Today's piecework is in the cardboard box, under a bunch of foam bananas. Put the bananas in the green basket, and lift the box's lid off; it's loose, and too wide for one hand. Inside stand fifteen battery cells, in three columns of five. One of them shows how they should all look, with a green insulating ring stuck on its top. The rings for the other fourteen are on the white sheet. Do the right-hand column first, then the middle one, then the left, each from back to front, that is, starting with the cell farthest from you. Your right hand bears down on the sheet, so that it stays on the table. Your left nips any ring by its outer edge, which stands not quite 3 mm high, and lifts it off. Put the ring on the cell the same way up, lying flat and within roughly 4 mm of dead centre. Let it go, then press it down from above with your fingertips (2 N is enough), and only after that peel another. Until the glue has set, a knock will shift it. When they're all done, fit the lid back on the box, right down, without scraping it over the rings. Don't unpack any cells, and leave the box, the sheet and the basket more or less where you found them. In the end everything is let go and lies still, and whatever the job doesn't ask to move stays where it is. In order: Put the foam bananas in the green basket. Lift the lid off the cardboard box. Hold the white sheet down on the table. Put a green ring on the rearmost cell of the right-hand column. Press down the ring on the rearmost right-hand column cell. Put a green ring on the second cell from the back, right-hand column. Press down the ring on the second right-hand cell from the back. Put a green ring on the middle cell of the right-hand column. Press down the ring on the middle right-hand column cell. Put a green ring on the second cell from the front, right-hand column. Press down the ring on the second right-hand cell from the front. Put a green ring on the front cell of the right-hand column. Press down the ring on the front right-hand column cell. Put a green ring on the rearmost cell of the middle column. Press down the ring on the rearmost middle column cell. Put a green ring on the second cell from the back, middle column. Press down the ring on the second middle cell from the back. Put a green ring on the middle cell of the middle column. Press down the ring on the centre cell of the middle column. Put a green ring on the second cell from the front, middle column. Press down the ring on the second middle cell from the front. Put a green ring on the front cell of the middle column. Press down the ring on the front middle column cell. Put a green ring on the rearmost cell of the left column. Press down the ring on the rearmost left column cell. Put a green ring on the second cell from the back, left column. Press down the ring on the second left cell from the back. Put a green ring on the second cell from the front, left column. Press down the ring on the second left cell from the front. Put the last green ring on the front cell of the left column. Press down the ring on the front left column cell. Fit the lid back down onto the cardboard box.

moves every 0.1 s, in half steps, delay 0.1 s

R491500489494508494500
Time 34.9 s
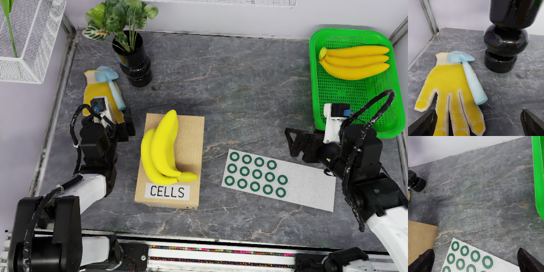C570 R560679314468560574592538508091 L430704341494540592600500506091

R484498479485516489500
R449478464483516481500
R425454460482516477500
R404442455484514475500
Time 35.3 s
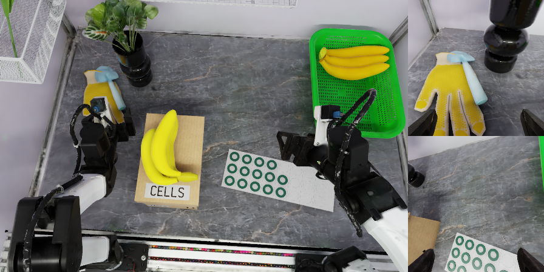C570 R552677311471565571594535507091 L430704341494540592600500506091

R400444453484514473500
R400452451488514471500
R396456452492512471500
R392466452498510470500
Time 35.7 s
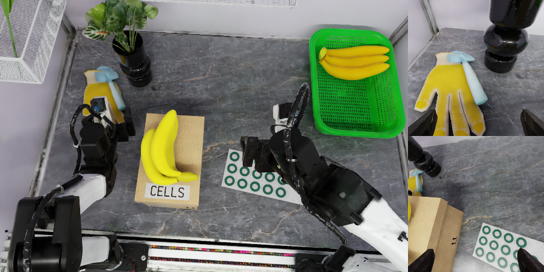C570 R524664302474571566596526509091 L430704341494540592600500506091

R388472454504508470500
R386486457510506469500
R387494459514504469500
R397504462516502471500
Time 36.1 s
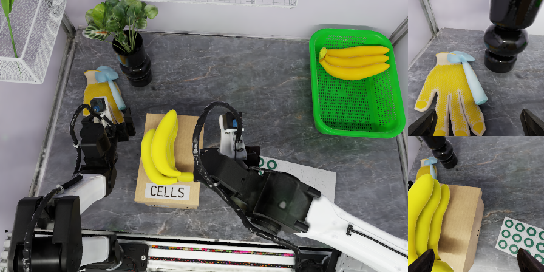C570 R499659294479572566598516514091 L430704341494540592600500506091

R405510463518500473500
R421514468518500473500
R430512473518500475500
R444510478516500477500
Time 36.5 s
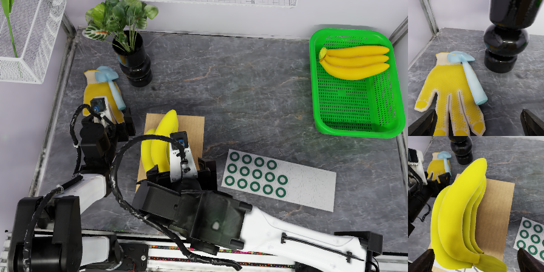C570 R479661287481569570598507519091 L430704341494540592600500506091

R456510481514500479500
R469506486513500483500
R473506488511500487500
R490506495509502489500
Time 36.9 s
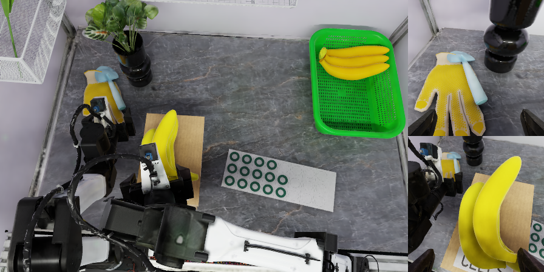C570 R469662284481567572598504522091 L430704341494540592600500506091

R502506498507504489500
R512508499507504487500
R512504501505504490500
R510508501505502490500
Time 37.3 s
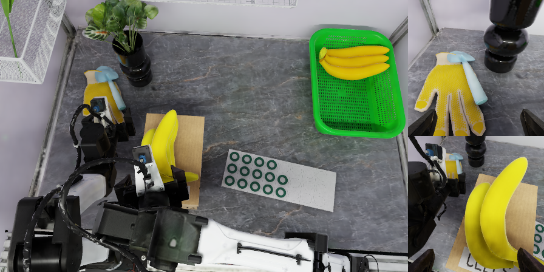C570 R468662284482566573598503522091 L430704341494540592600500506091

R508506499505502490500
R506508500505502492500
R504508500504502494500
R504504500
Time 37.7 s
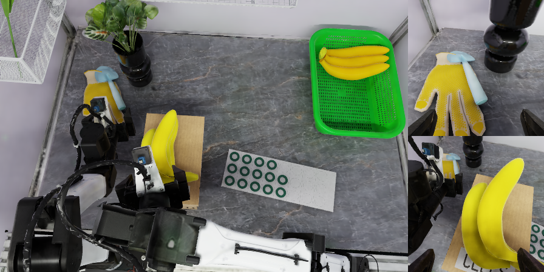C570 R469662284484565574598500521091 L430704341494540592600500506091

hold
hold
hold
hold
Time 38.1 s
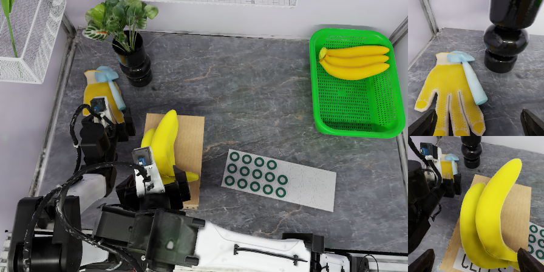C570 R470662284486565575598498520091 L430704341494540592600500506091

hold
hold
hold
hold
hold
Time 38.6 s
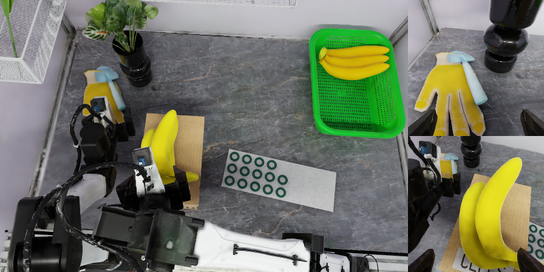C570 R470663284486565575598498520091 L430704341494540592600500506091

hold
R498516520
R497532540
R496538552
R493518561501498510500
R485500561501498516500
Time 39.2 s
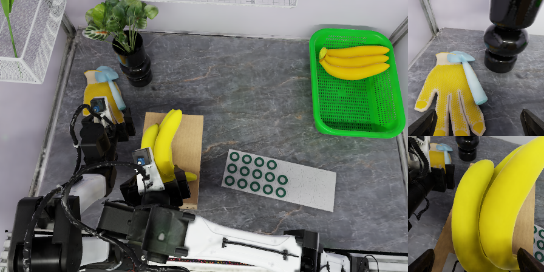C570 R470673288491566575598491519091 L430704341494540592600500506091

R480494554501496518500
R479488540499494516500
R482492531499494512500
R485486519499494510500
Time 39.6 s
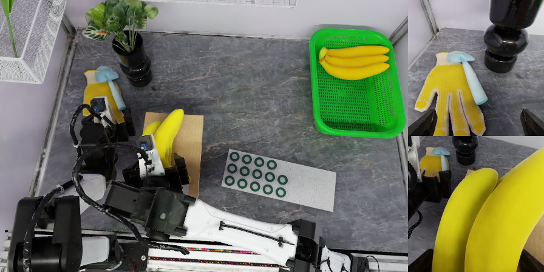C570 R469677296490565575598494518091 L430704341494540592600500506091

R489488511499494508500
R492490507498494506495
R496490504496494506495
R496486504496496506490
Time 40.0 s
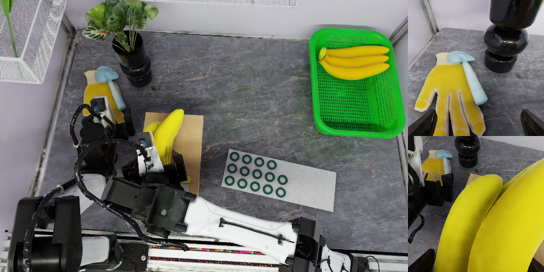C570 R468678298489565575598495519087 L430704341494540592600500506091

R496480504499496508490
R498476504499498508490
R498476502500498506490
R500480500500498506490
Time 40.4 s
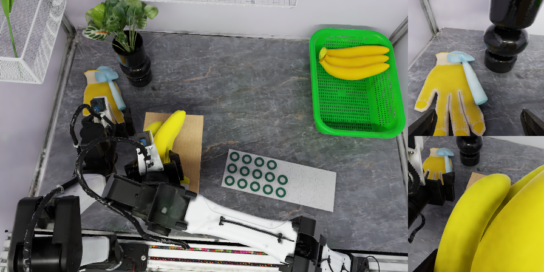C570 R467678298487566574598496521072 L430704341494540592600500506091

R500482500500500504490
R500484500502500504490
R500488502502502502490
R500492502502502502490
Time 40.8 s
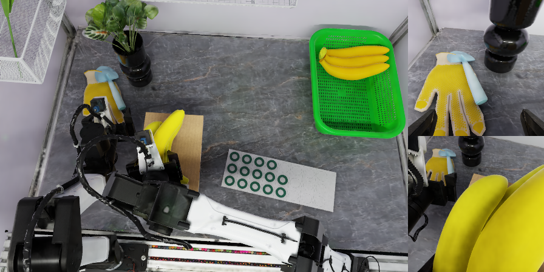C570 R467677298485566574598498522069 L430704341494540592600500506091

R500492502502502502495
R502496502502502500495
R502498502502502500495
R502498502502502500505
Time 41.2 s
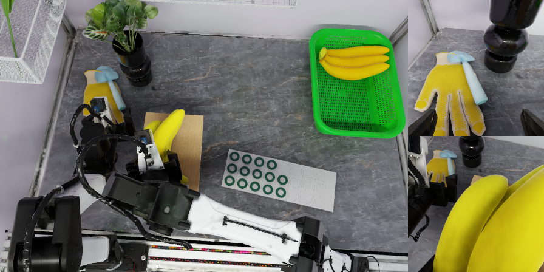C570 R467676298485566574598498522068 L430704341494540592600500506091

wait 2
R514480497499502492500
R524460494497502486500
R542424505499508492500
R559424516500516496500
R601480538493536492500
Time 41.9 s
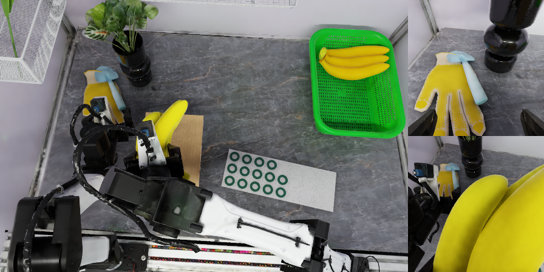C570 R470659298482563576598504520068 L430704341494540592600500506091

R633520558485556491500
R654552569483562489500
R662544568486562495500
R669534559488560499500
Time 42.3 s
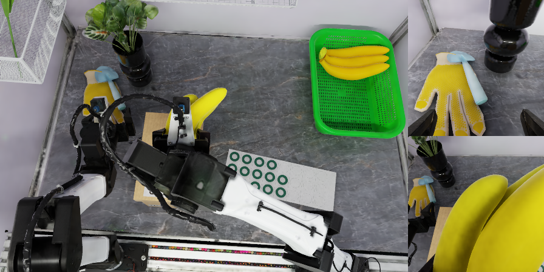C570 R492659310505567574600503491068 L430704341494540592600500506091

R669516553492558503500
R667514553492558503500
R667522553490556501500
R664532552488556499500
